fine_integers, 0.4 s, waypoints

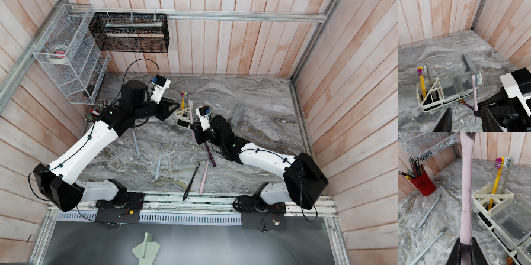R 280 -6 186, 62 69 -37, 64 -72 -26, 12. L 301 66 304, 55 -69 -46, -65 -71 28, 34. Camera -198 -47 961, 50 2 -87, 3 -100 0
27976,-608,18615,-21127,-5972,-12623,1163,30149,6584,30427,21811,-6472,11279,3350

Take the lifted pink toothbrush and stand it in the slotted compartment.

29505,1210,21811,-20296,-5591,-13322,0,30101,6616,30538,21787,-6472,11312,3444
